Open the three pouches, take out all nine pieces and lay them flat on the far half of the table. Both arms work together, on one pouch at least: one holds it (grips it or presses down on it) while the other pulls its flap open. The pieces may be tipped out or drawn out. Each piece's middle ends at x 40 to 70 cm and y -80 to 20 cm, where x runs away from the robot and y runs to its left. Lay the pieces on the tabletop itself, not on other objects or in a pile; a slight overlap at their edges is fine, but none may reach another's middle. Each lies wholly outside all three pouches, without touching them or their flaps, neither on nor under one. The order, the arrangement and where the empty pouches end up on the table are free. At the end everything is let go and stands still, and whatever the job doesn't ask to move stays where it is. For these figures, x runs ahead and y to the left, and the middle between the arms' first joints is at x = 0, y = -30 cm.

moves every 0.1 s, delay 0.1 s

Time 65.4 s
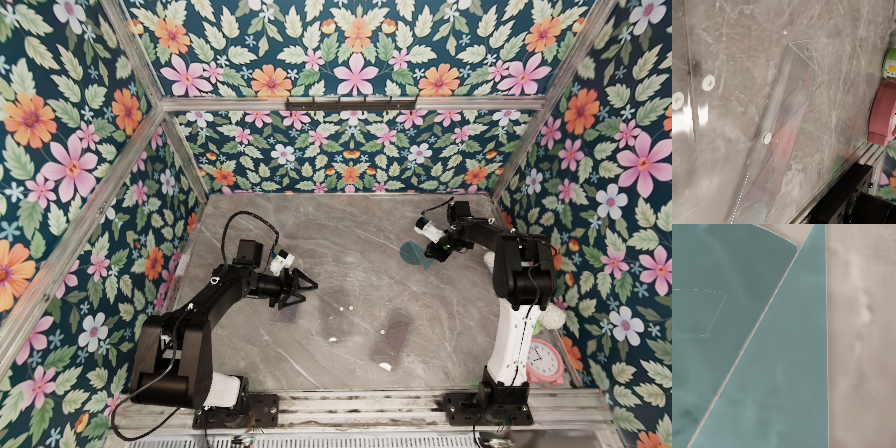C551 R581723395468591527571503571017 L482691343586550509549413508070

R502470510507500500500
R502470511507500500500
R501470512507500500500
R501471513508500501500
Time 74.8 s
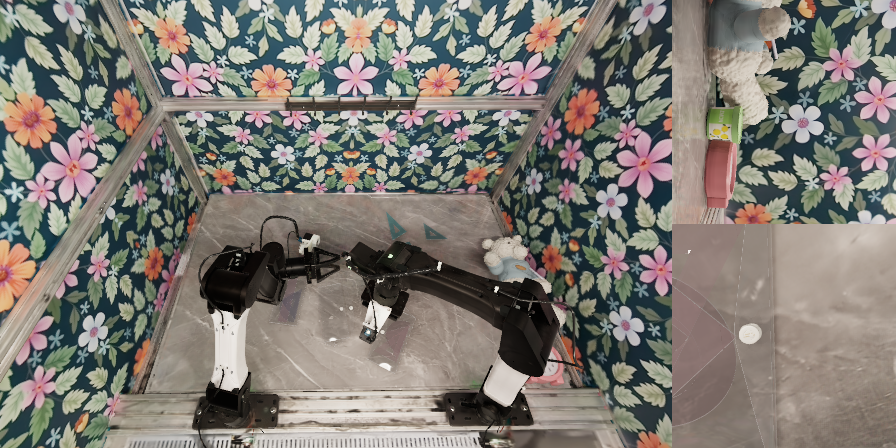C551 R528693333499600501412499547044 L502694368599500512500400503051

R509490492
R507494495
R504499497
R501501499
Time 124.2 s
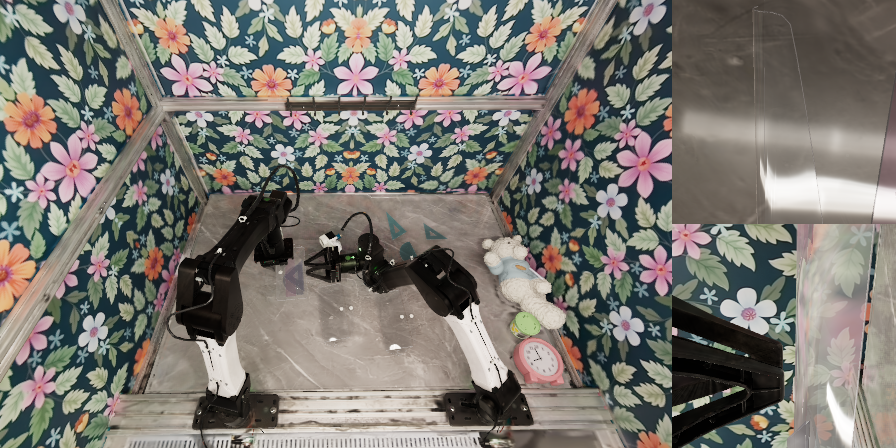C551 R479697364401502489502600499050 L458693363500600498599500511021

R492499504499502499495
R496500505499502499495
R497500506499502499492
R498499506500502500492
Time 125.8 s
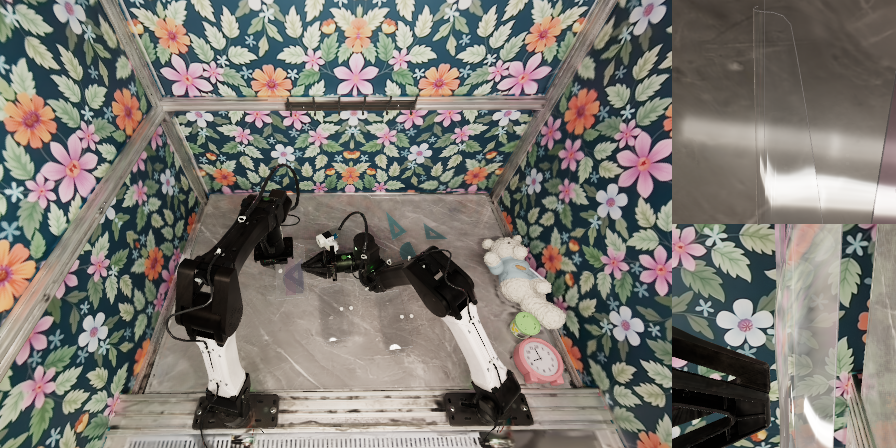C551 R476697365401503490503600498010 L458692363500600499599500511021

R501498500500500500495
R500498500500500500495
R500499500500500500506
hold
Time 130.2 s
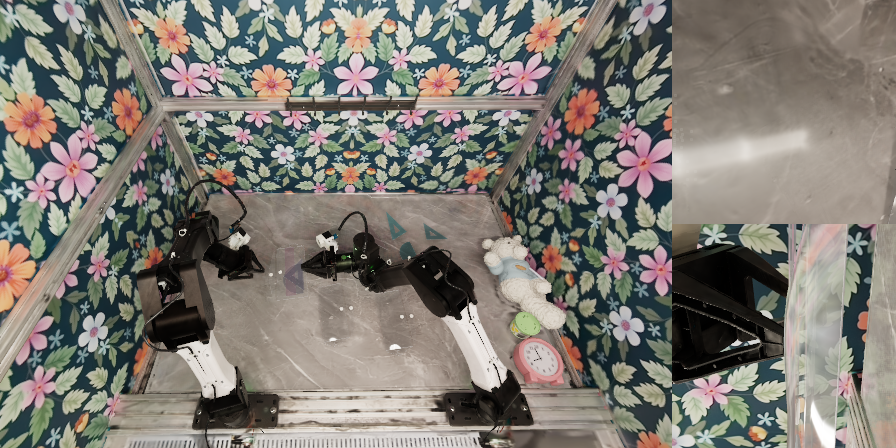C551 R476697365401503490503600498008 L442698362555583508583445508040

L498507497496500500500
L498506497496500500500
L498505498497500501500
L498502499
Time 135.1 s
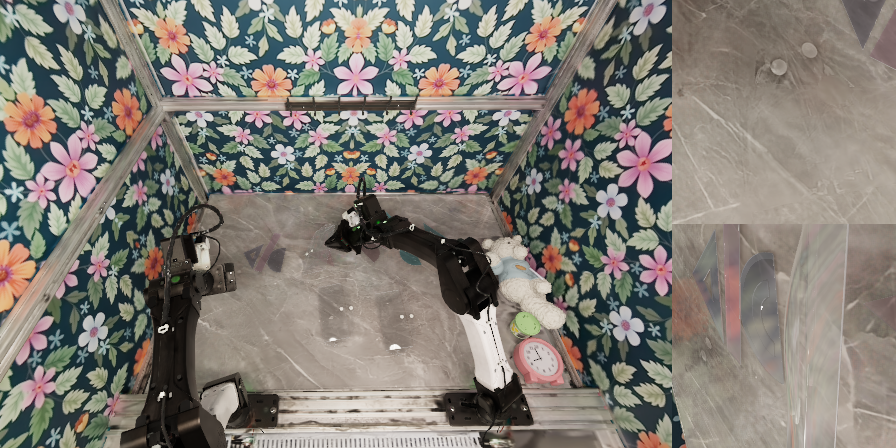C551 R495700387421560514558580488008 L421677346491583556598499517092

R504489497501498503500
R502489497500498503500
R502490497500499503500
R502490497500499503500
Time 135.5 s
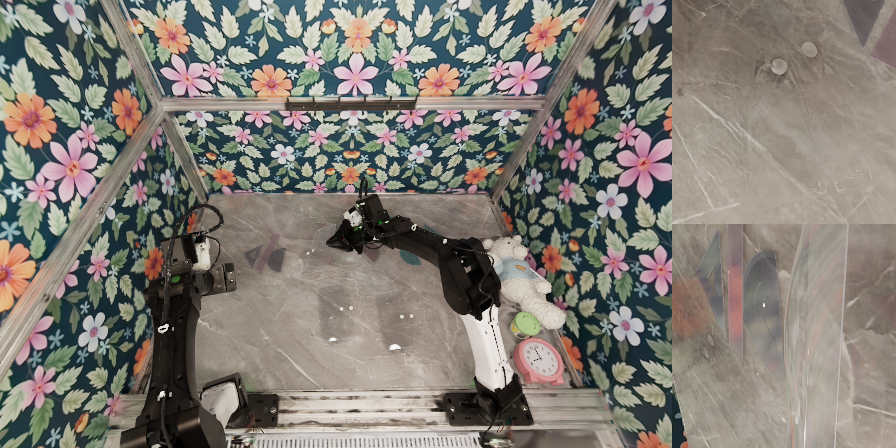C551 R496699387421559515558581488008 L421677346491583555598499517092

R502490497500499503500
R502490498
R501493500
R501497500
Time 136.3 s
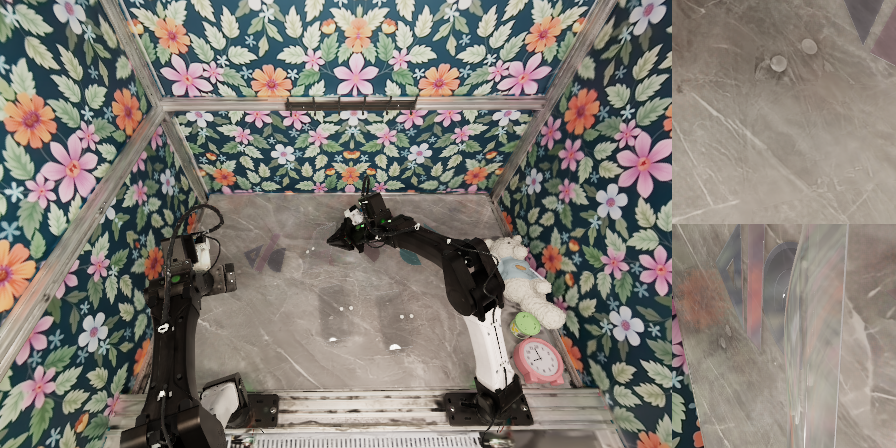C551 R496696386419557514556582489008 L421677346491583555598499517092

hold
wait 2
R493502490
R487502480500499500500
R480503469
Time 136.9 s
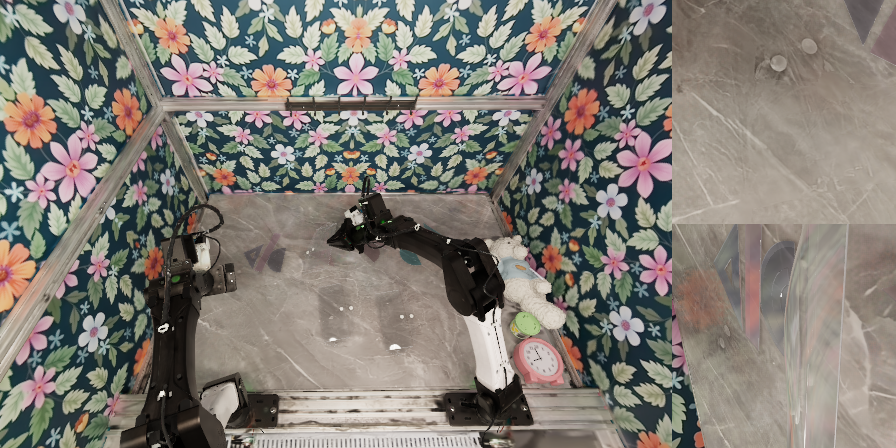C551 R496697385419557514556582488008 L421677346491583555598499517092

R472499464502498501500
R468496462503499502500
R477494477504500502500
R480496480504501502500
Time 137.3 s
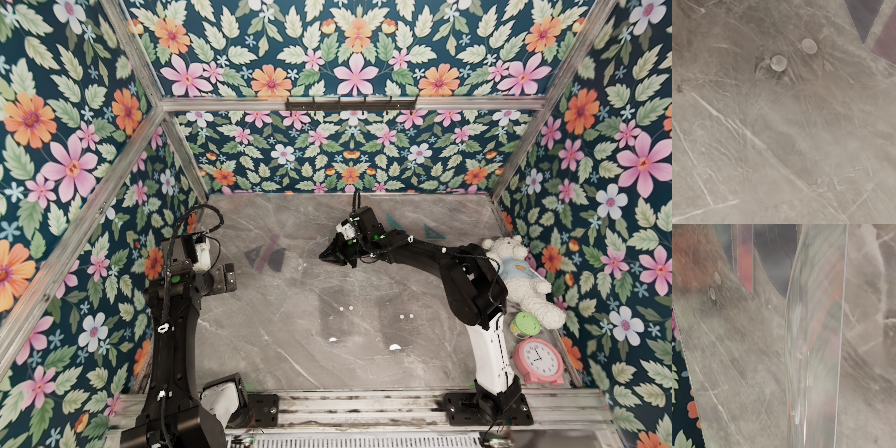C551 R489699372418557509556582489008 L421677346491583555598499517092

R479497479504502502500
R477499472503502501500
R480498478503501501500
R477496476503501501500
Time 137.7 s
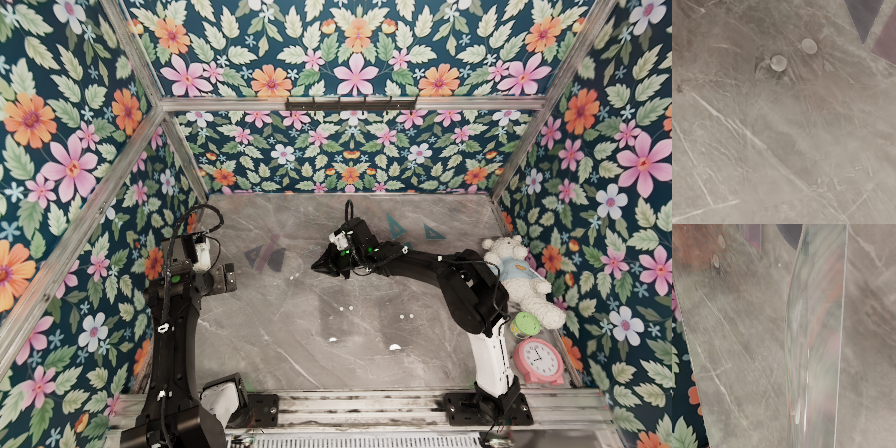C551 R483700364418556509555583490008 L421677346491583555598499517092

R478497476503502502500
R476499471503502501500
R480498478503502501500
R478497477503501502500
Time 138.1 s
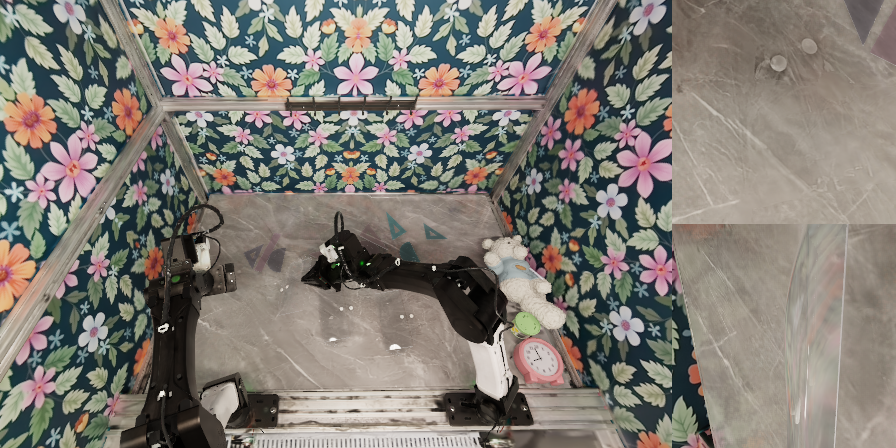C551 R477700354417555507555583491008 L421677346491583555598499517092

R479497476503502502500
R476498471503502502500
R480498477503502501500
R479501476503502502500
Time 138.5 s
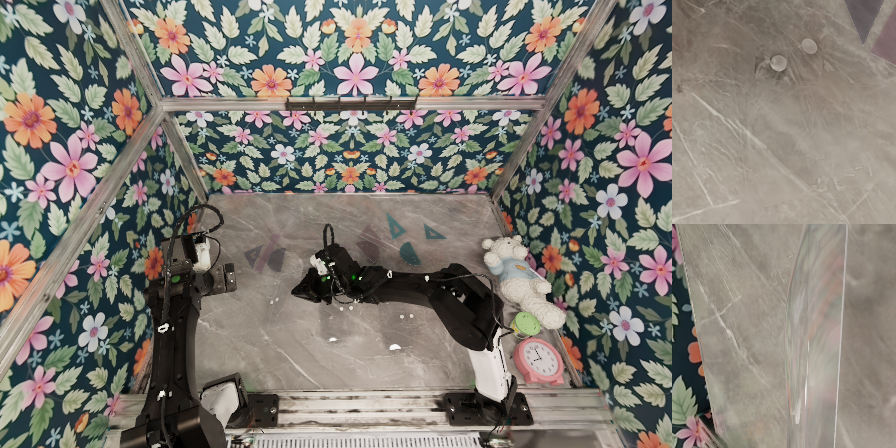C551 R470701345416554506554584492008 L421677346491583555598499517092

R480505478503503502500
R485506484503503501500
R489513491502503500500
R494522499502503500500
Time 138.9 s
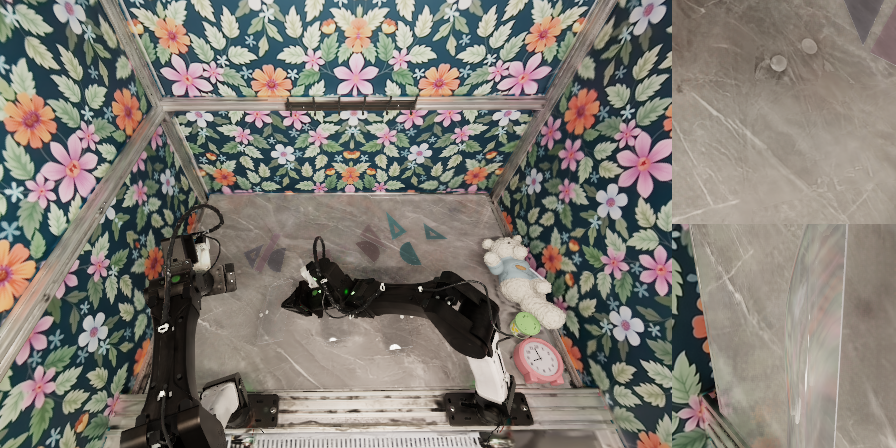C551 R465701337415553506552585494008 L421677346491583555598499517092

R498529503502503499500
R499534503501503498500
R499533503500503497500
R499529503500503497500
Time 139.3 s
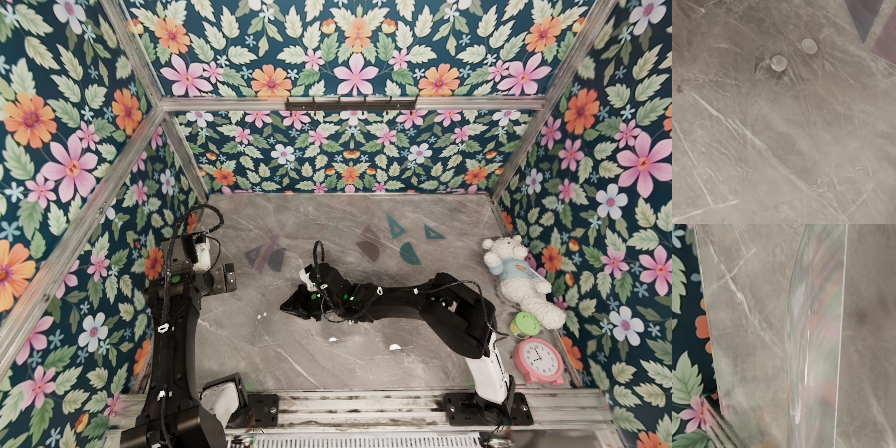C551 R464704336414551507551586494008 L421677346491583555598499517092

R499522503501502498540
R499520503501502498540
R500520502501502497540
R500521502500502496524
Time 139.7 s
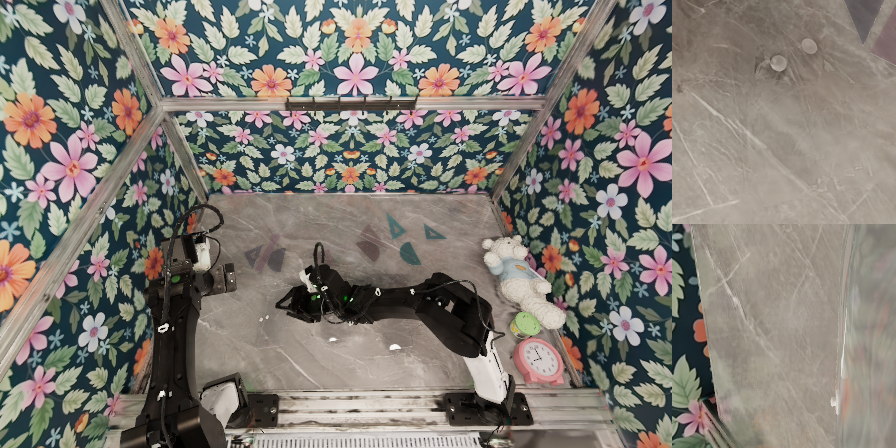C551 R464705337414550507549587494051 L421677346491583555598499517092

R501522502500502496514
R501522502500502496500
R501519501500502496500
R500511500
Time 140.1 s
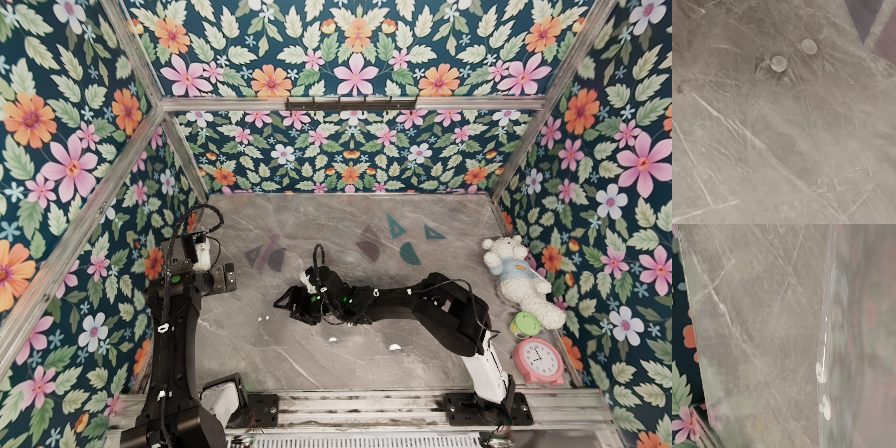C551 R464709337415552508551586494070 L421677346491583555598499517092

R499503499
hold
R499500498
R504497498
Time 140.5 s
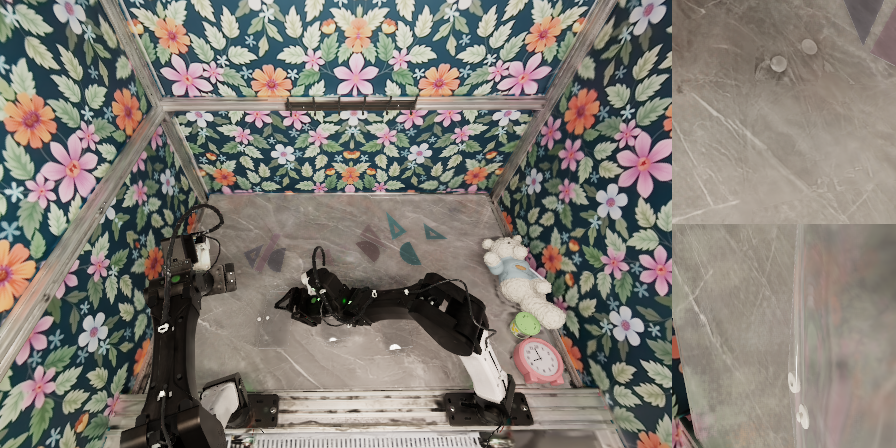C551 R464711337416553509553585493070 L421677346491583555598499517092

R510494498
R519486498
R524474499
R521452500502499504500
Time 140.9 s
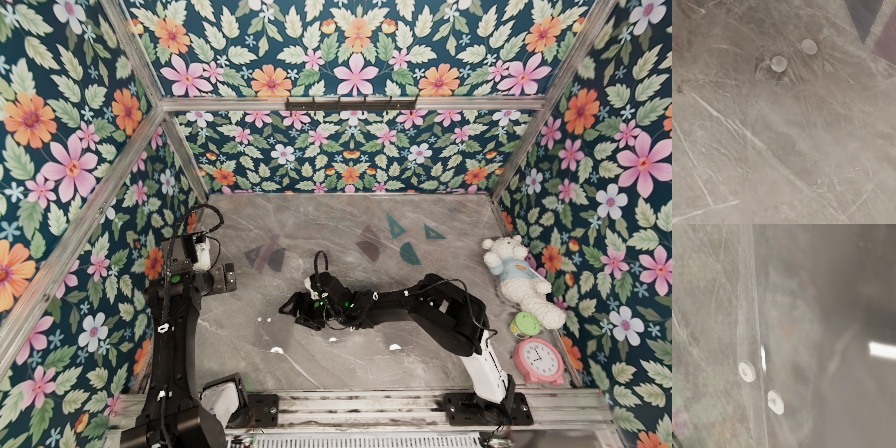C551 R468714335418556508556583492070 L421677346491583555598499517092

R518438504503499505500
R513446504502499504500
R520458508503500501523
R527467513504501497523
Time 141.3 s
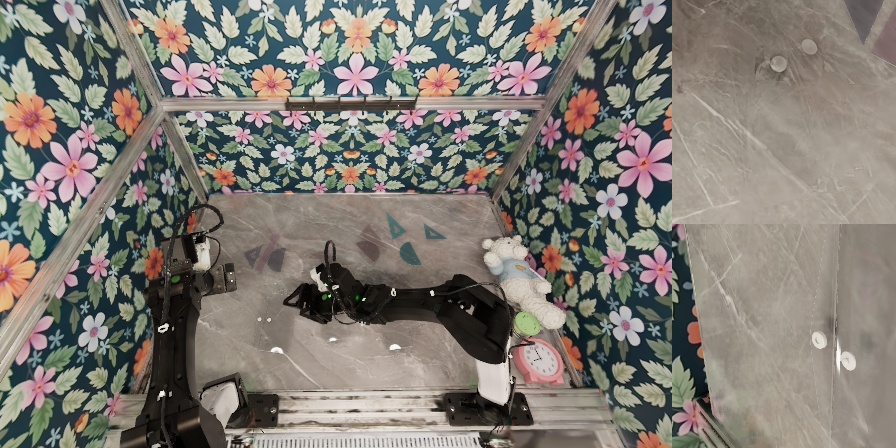C551 R472700336416553511552585494075 L421677346491583555598499517092

R528472516504501496512
R533472520506502496500
R536474522508503495500
R540475524510504494500
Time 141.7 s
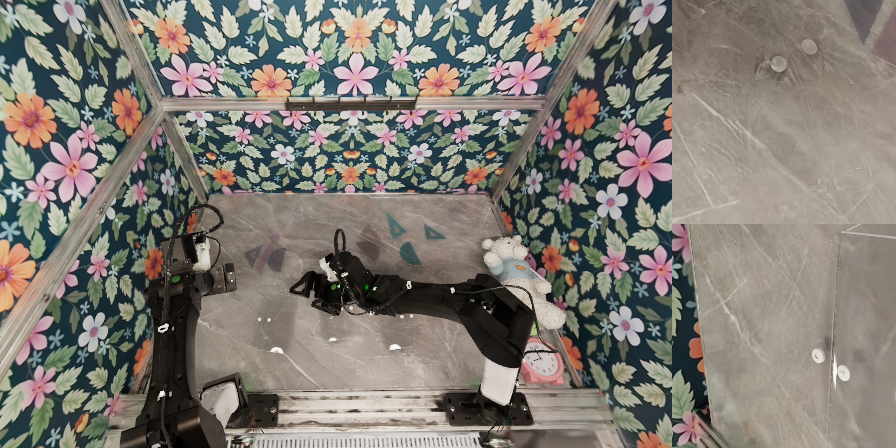C551 R480694341418555515555583496092 L421677346491583555598499517092

R532480517508503495500
R534483516508503494500
R538485516508503493500
R545484519509504492500
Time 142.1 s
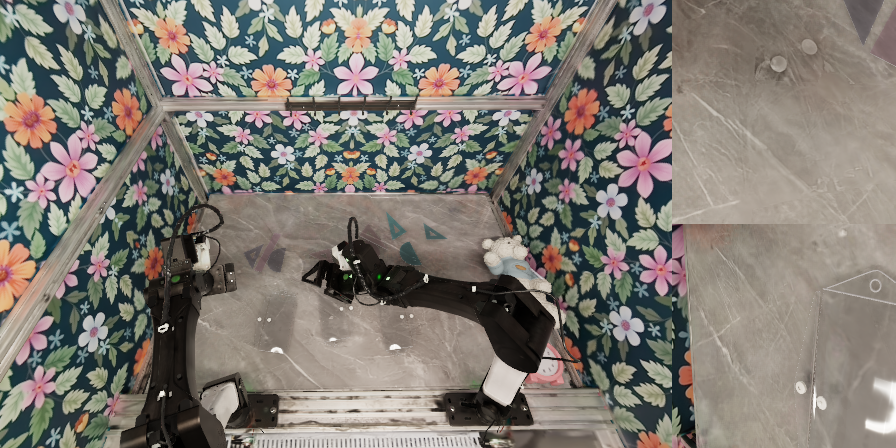C551 R488690347421558522559581501092 L421677346491583555598499517092

R537483516508503494500
R537482513508503494500
R540484511508503492500
R547484513509504491500
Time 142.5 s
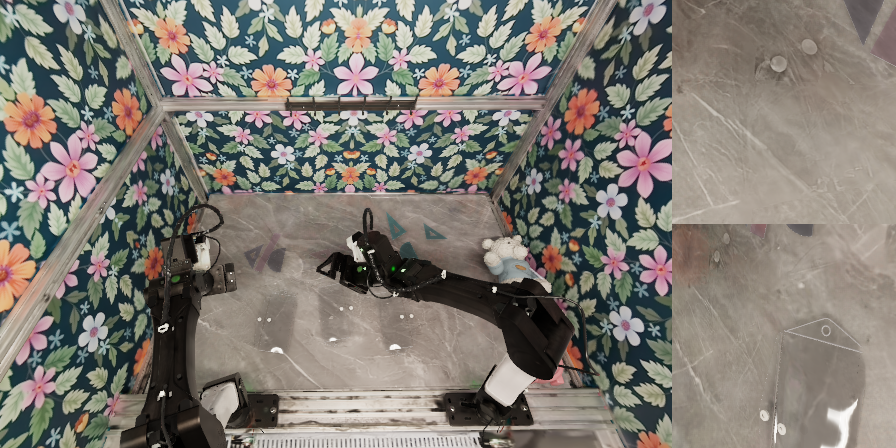C551 R498687353426560530564576504092 L421677346491583555598499517092

R539485511507503493500
R539486508507503492500
R542488505507502491500
R549487506508503489500
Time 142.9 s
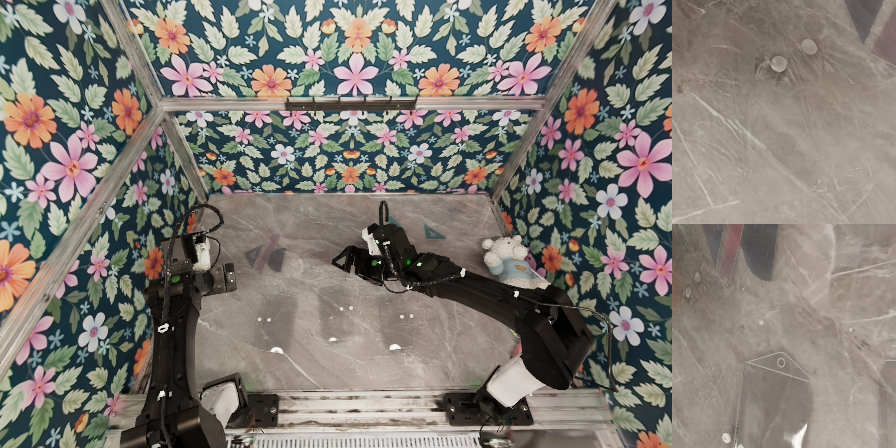C551 R509683357432563537570571507092 L421677346491583555598499517092

R541487505506503492500
R540487502506503491500
R543490499506502490500
R551490499506503488500
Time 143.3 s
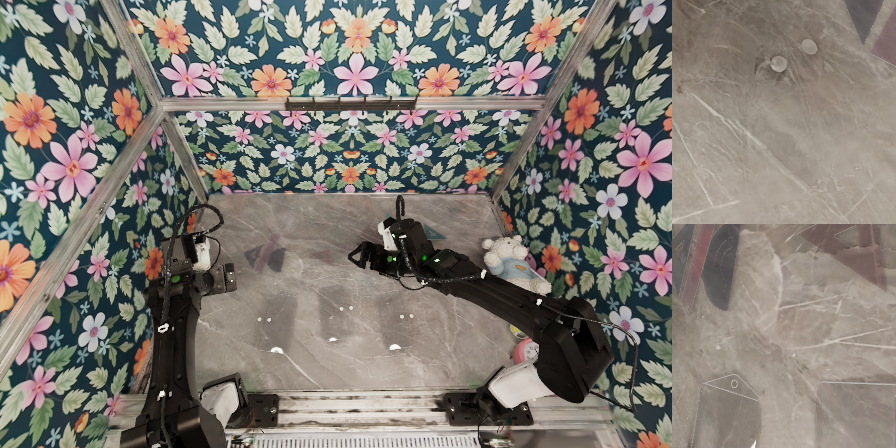C551 R521680359438566543576565510092 L421677346491583555598499517092

R542490499505503491500
R541491496505502490500
R543494493504502489500
R551494492504503487500
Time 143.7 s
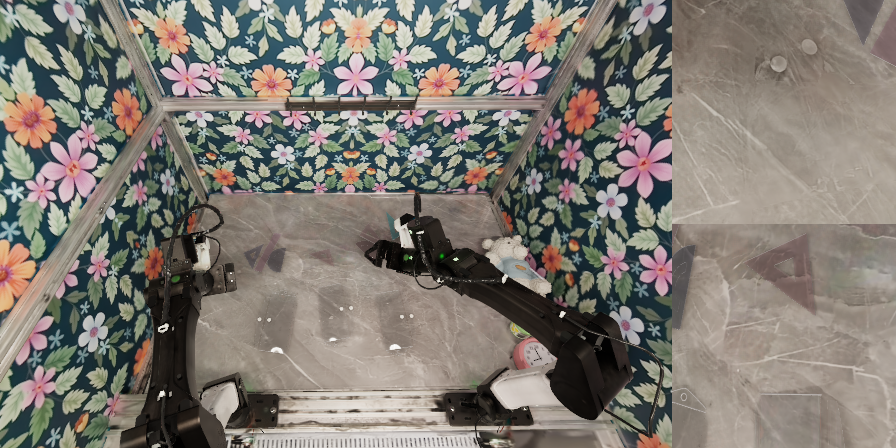C551 R532678360446568549582557511092 L421677346491583555598499517092

R541492493504503490500
R540493490503502489500
R542496487502501488500
R550496485502502486500
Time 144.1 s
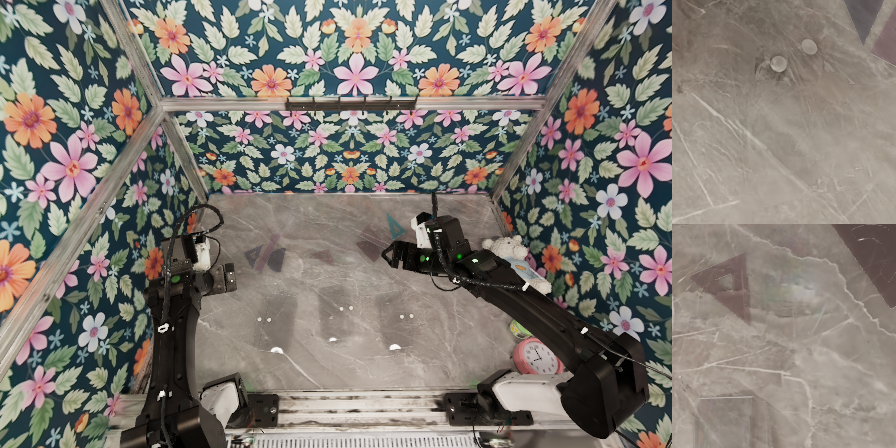C551 R544676360454571554587548511092 L421677346491583555598499517092

R540496486502502489500
R539496483502501489500
R541499480501501488500
R548499478500502486500
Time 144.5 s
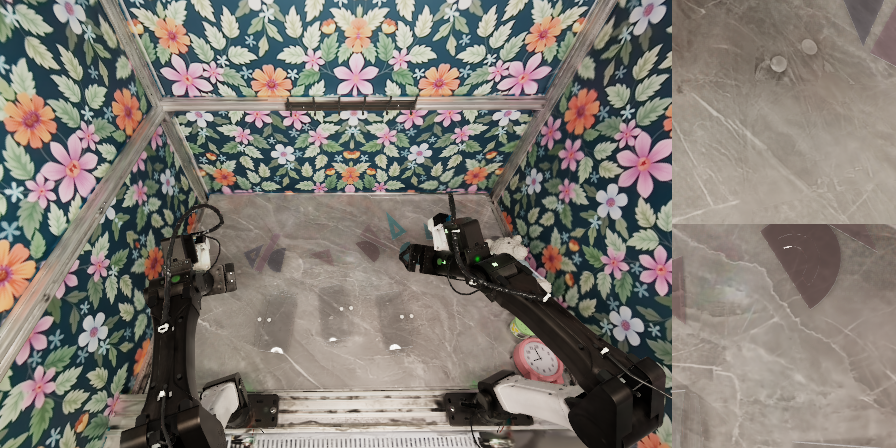C551 R556674357463573557592538510092 L421677346491583555598499517092

R537498481500502489500
R535499478499501488500
R537502474499501487500
R545502470498502486500
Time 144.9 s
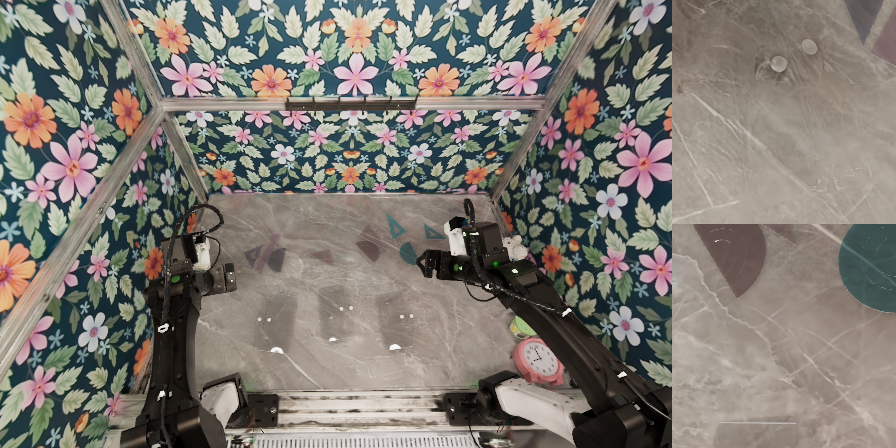C551 R567673353473576559596527509092 L421677346491583555598499517092

R536501475499501489500
R533502473498501489500
R529505471496500489500
R530505470496501489500
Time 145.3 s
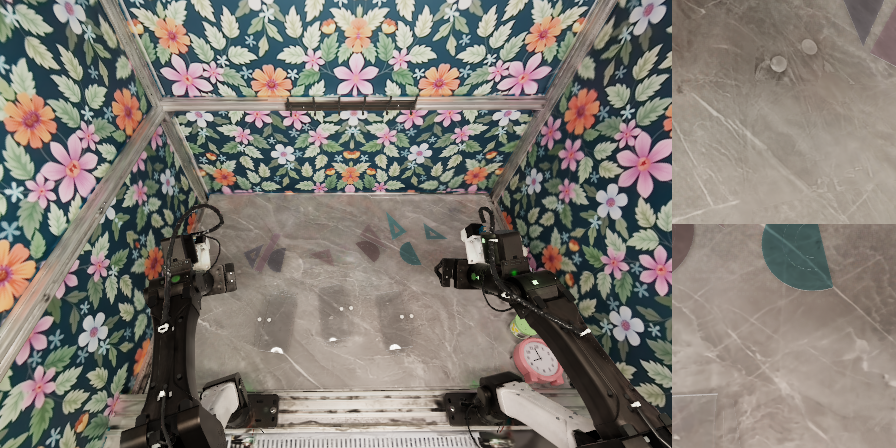C551 R577672347483578560598516507092 L421677346491583555598499517092

R528503472497501490500
R522504476497500491500
R518505478496500493500
R515504481496500494500
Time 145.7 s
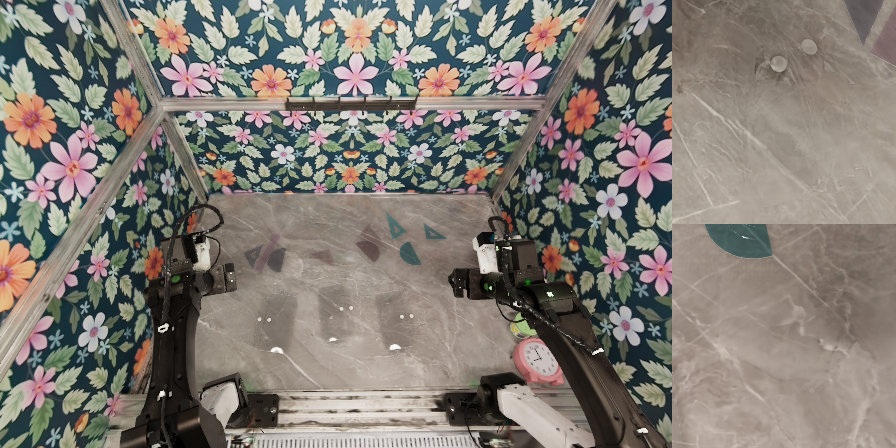C551 R585672341491580560600507506092 L421677346491583555598499517092

R513503482497501495500
R512503483497501496500
R511502484498501497500
R511502484498501497500
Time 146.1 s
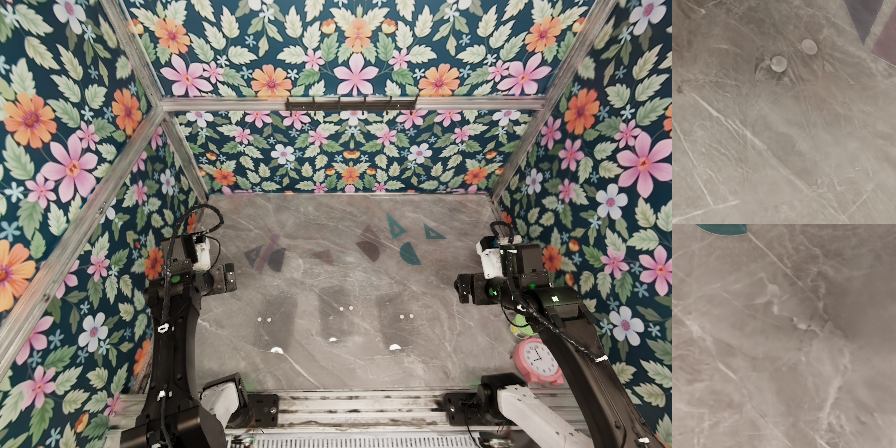C551 R588673338495581558600502506092 L421677346491583555598499517092

R510503484498501497500
R508502486498501498500
R506502489
R504502491
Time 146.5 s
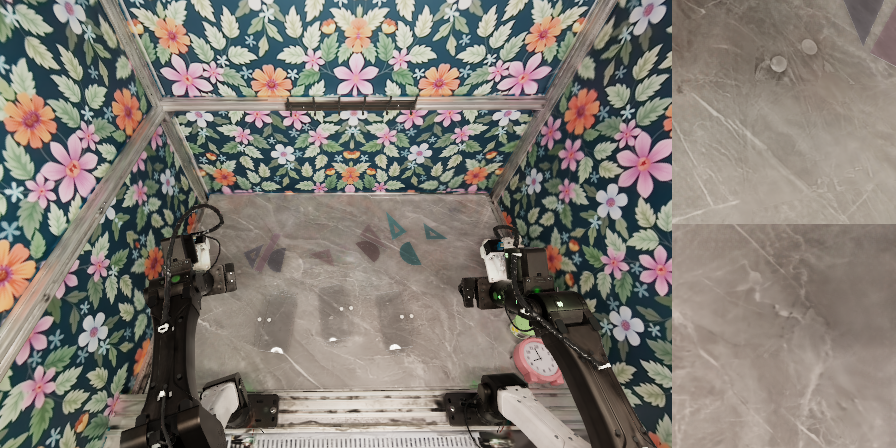C551 R590673336497581558600500506092 L421677346491583555598499517092

R503501491
R503501492
R503501492
R502501493
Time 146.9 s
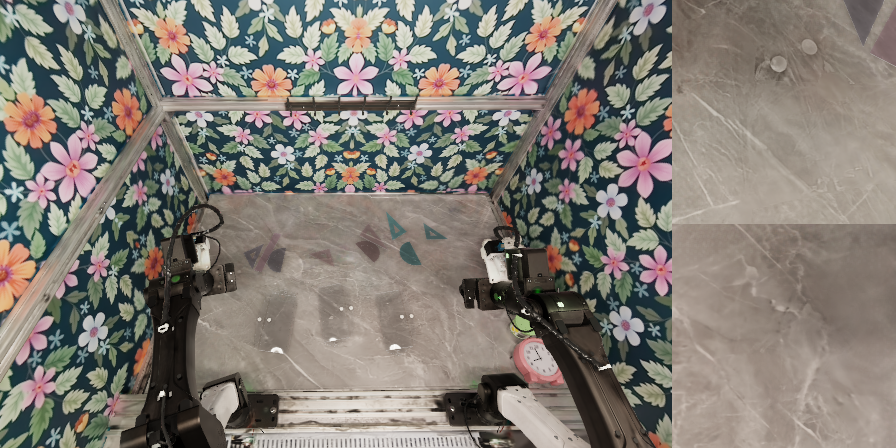C551 R590673336497582558600499506092 L421677346491583555598499517092

R501501495
R500501497
hold
hold
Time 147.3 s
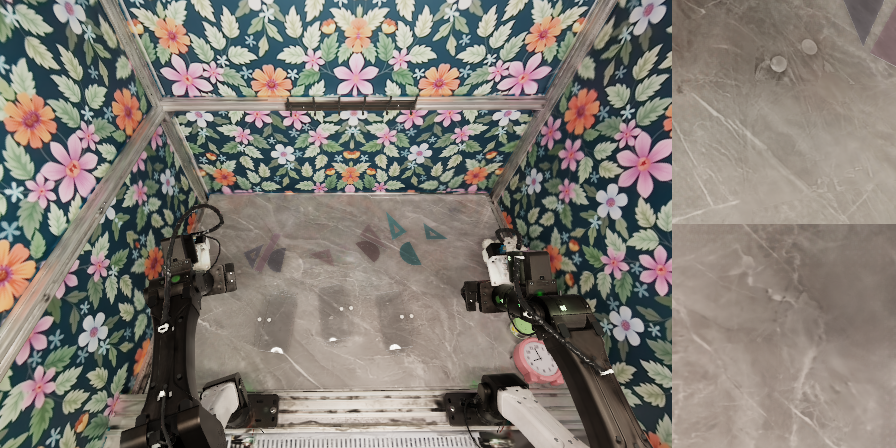C551 R591673334498582557600499505092 L421677346491583555598499517092

hold
hold
hold
hold
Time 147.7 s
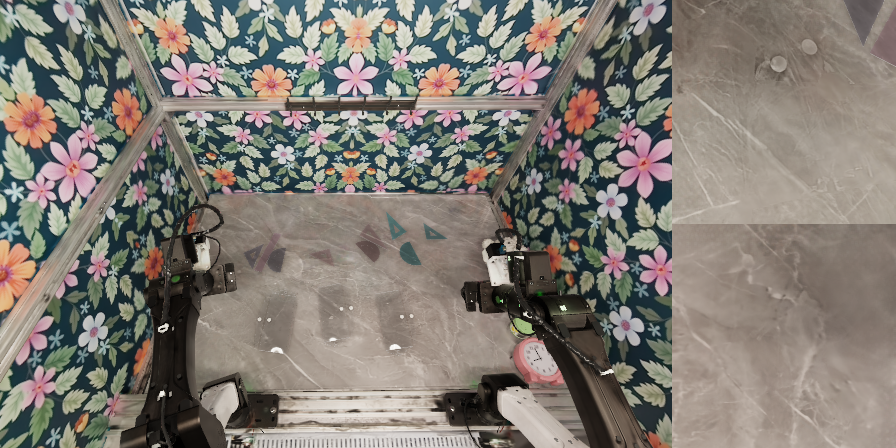C551 R591673334498582557600499505092 L421677346491583555598499517092

hold
hold
hold
hold
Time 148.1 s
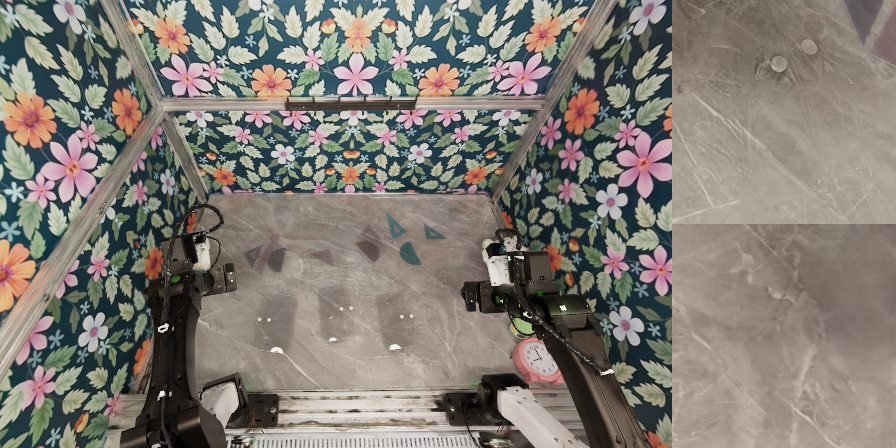C551 R591673334498582557600499505092 L421677346491583555598499517092

hold
hold
hold
hold
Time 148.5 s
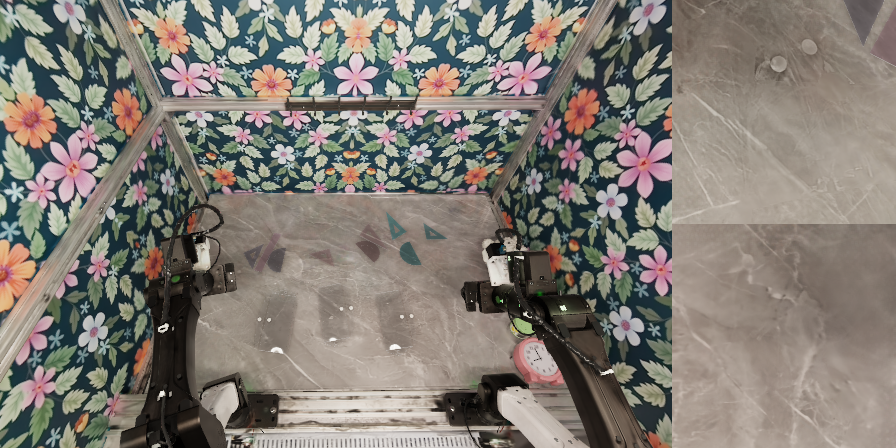C551 R591673334498582557600499505092 L421677346491583555598499517092

done
